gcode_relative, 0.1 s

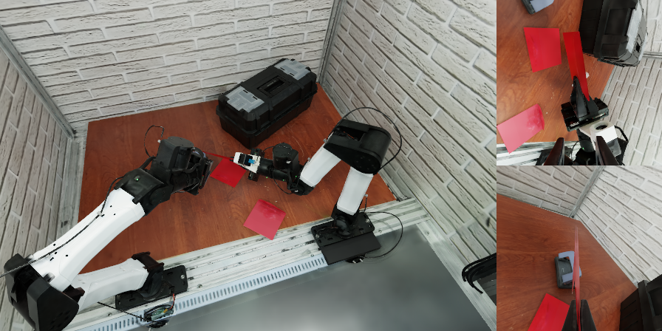R 284 -23 148, 63 77 -12, 69 -49 53, 2. L 208 72 245, 55 -56 -62, 43 -44 79, 26. Camera -274 96 877, 57 -17 -80, -29 -96 0

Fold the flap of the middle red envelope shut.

T1 G91 G1 X4.6 Y-0.5 Z-6.1 A-6.2 B-3.9 C1.6 S0.0
T2 G91 G1 X0.1 Y-0.1 Z0.4 A0.0 B0.0 C0.0 S26.7
